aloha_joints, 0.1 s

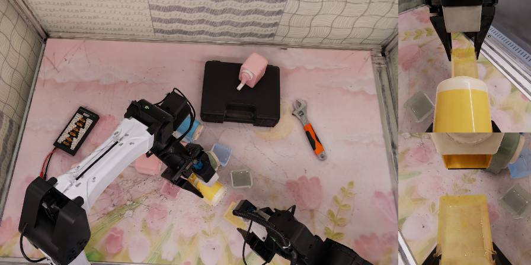R joints 55 50 32 -32 -1 -1, 148 -92 126, 36 54 -76, 83 -56 -1, 46. L joints -31 110 90 -76 53 97, 224 14 178, -47 -67 -57, -81 58 -1, 47. Camera 77 22 911, 35 1 -94, 5 -100 0
[-0.549, 1.912, 1.567, -1.322, 0.933, 1.701, 0.50, 0.952, 0.865, 0.562, -0.553, -0.017, -0.021, 0.50]

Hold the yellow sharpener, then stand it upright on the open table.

[-0.549, 1.912, 1.568, -1.322, 0.934, 1.701, 0.01, 0.961, 0.850, 0.568, -0.505, 0.009, -0.001, 0.01]
